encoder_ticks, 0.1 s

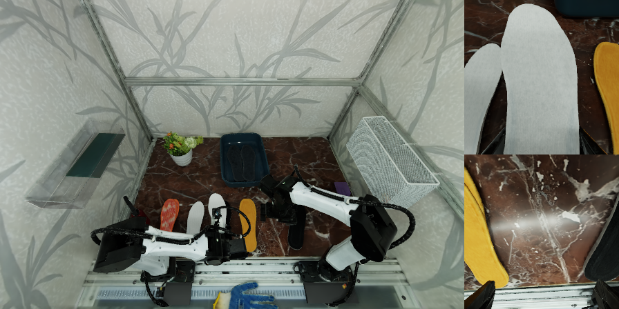R joints 43 90 60 -64 -5 49, 173 -124 82, -11 2 -99, -12 -99 -1, 93. L joints -81 78 37 -42 -46 -83, 147 113 80, 70 4 -71, 6 -100 1, 57. Camera -119 57 878, 64 0 -77, 0 -100 0
2536,3077,2735,1325,1988,2609,93,1129,2934,2465,1565,1526,1104,57

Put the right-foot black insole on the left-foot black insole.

2494,2964,2605,1426,2094,2625,94,1178,2825,2389,1545,1562,1163,46
